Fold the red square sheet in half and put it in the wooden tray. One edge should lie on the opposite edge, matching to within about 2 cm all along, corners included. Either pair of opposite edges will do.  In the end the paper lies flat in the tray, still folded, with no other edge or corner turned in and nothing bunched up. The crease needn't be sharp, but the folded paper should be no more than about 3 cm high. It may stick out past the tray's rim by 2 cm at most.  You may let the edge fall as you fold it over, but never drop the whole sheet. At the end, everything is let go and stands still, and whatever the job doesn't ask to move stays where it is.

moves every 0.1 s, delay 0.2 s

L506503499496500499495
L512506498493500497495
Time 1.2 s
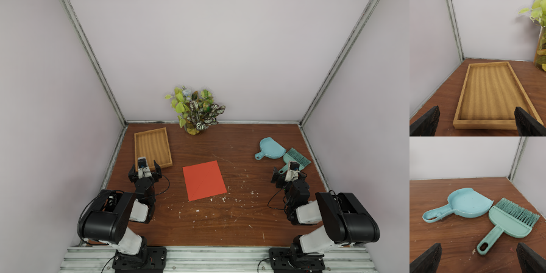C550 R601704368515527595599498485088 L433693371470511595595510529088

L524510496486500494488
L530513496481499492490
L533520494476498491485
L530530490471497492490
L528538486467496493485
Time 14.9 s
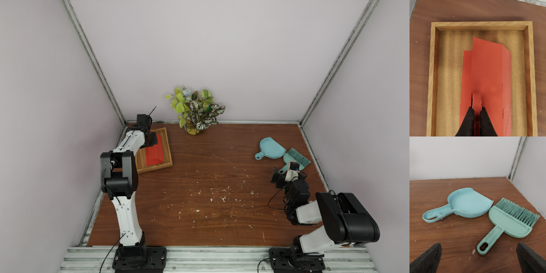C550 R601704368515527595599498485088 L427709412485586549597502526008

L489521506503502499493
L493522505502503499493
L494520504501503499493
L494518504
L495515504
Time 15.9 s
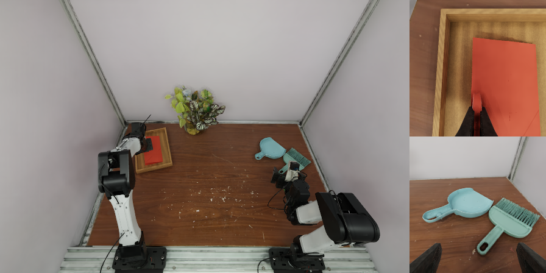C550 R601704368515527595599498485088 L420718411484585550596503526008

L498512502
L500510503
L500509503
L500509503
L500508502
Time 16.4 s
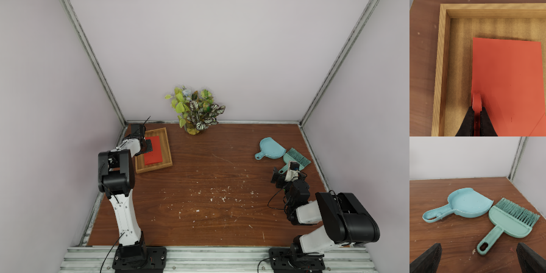C550 R601704368515527595599498485088 L420719411484585550597503526008

L499505501
hold
L500499502
hold
hold
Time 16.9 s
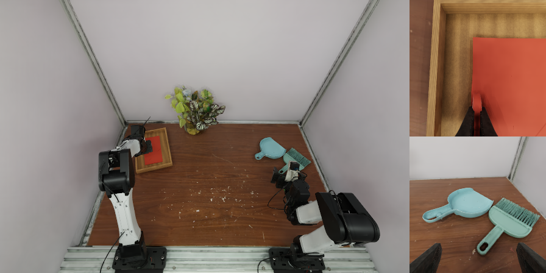C550 R601704368515527595599498485088 L419722411486585550597501525008

hold
L500499500500499500521
L500499500500499500521
L500499500500499500517
hold
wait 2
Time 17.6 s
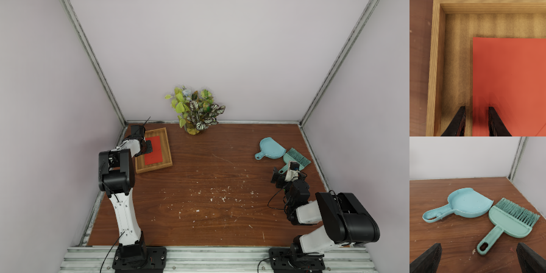C550 R601704368515527595599498485088 L419722411486585550597501525028

L501491500
L501483500
L502465494500500500506
L504449488501500500506
L507433477502500500511
L510420470503500500509
L510429470503500500509
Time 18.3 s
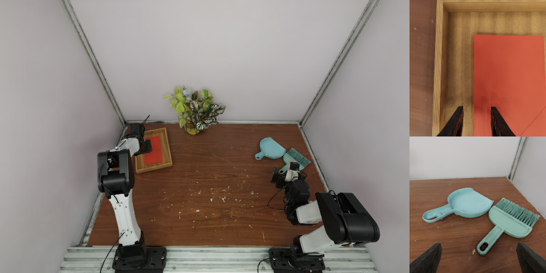C550 R601704368515527595599498485088 L420715408486587548597502525036

L509448470
L507475477
L506492483496500500500
L505497489
L504495492
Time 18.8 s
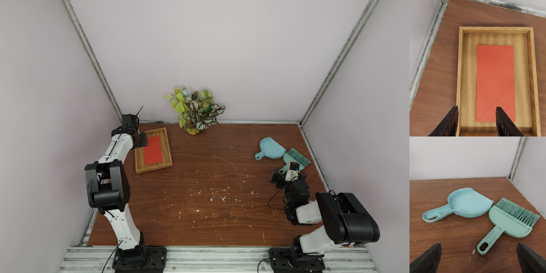C550 R601704368515527595599498485088 L421695401486585551597501526045

L502494494
L502493495
L502493495
L501493497
L500496498
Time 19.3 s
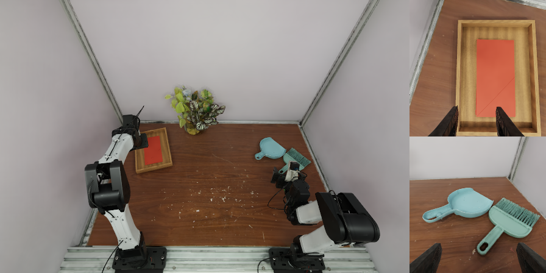C550 R601704368515527595599498485088 L422695400486586550597501525045

hold
hold
hold
hold
hold
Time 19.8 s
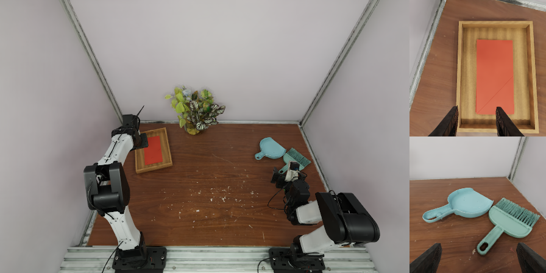C550 R601704368515527595599498485088 L422694399485585550597502525045

hold
hold
hold
hold
hold
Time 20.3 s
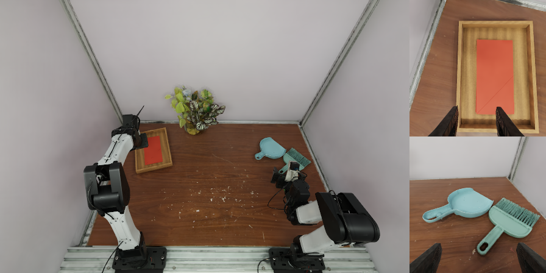C550 R601704368515527595599498485088 L422694399485585550597502525045

hold
hold
hold
hold
hold
